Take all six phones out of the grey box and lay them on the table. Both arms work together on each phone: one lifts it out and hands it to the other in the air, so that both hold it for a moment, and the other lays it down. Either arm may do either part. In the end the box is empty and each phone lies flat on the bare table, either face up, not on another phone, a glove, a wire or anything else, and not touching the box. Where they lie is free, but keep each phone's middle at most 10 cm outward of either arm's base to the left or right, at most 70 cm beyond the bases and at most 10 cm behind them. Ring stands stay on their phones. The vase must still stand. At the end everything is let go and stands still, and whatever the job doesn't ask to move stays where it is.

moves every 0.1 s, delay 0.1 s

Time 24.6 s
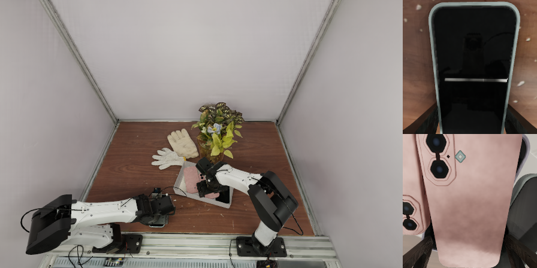C549 R507714335493599510596504527074 L443718308495598521600506499074

R500499501501501500460 L499502499499500500512
R500499501500501500460 L499502497
R500499501500501500460 L499502497
L498502497
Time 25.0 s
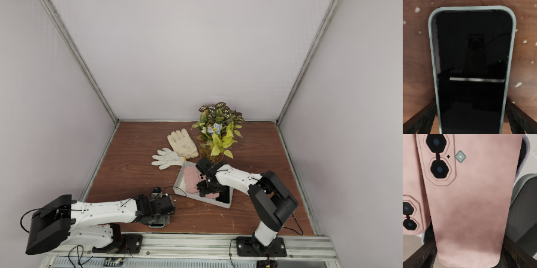C549 R507714335493599510596504527075 L444718308496597522600505499086

R500489500 L498493497
R500480500 L498484497
R500461501 L499469497498501497500
R498444502 L500454497498501493500
R496433503503501506490 L506449501498502484508
R498431501503502511490 L507453502497502480508
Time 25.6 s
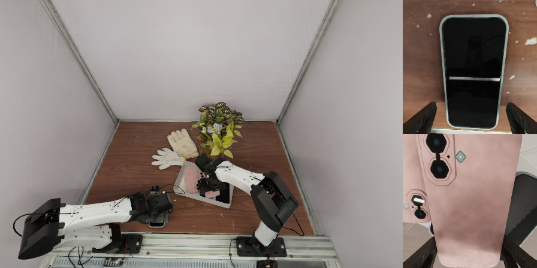C549 R506703336493599509596504526075 L444709309503597523600497499090

R496450494500503517490 L508462503495504478500
R492468490499504522490 L514465504495506477500
R480480486498504526490 L523464508496507474500
R469484483499505529490 L529462511497508472500
